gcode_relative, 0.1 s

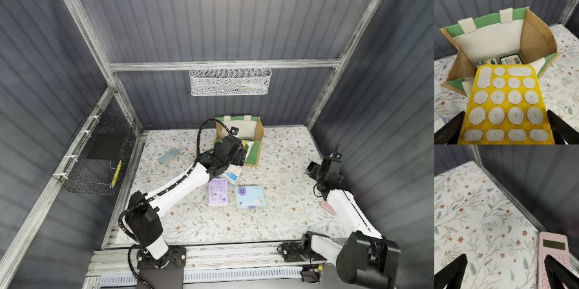R 304 -444 156, 61 -49 -63, -63 -78 0, 90. L 374 -13 267, 75 -31 -58, -39 -92 -1, 87. Camera -101 66 903, 62 -1 -78, -4 -100 -1

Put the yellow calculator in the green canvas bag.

T1 G91 G1 X-7.5 Y-9.1 Z-8.2 A0.1 B0.0 C-1.1 S90.2
T2 G91 G1 X14.5 Y-1.4 Z-0.6 A0.0 B0.0 C1.5 S45.6
